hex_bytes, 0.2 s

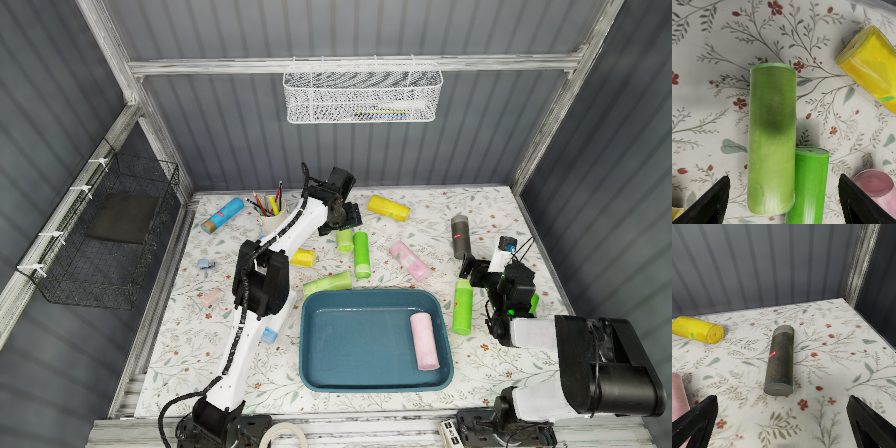R 377 764 508, 7 28 96, 99 7 -9, 97. L 6 804 651, 20 89 41, 95 -27 12, 78. Camera 893, -1 78 63, 100 2 0

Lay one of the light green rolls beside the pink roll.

8008008008008008000008087FB81F7FE8087FD31F
